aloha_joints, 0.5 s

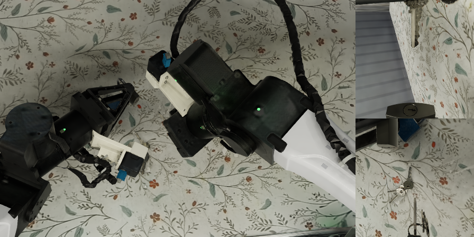R joints 41 96 77 -50 -15 12, 253 -15 133, 6 43 -90, 56 -76 -33, 1. L joints -27 81 29 28 23 99, 313 66 130, 56 -74 -36, -23 28 -93, 32. Camera 164 8 760, 16 -4 -99, -9 -100 3
[-0.476, 1.410, 0.513, 0.496, 0.406, 1.729, 0.34, 0.721, 1.680, 1.343, -0.873, -0.270, 0.203, 0.01]

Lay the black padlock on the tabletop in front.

[-0.477, 1.410, 0.513, 0.496, 0.406, 1.729, 0.00, 0.733, 1.767, 1.458, -0.893, -0.294, 0.165, 0.00]
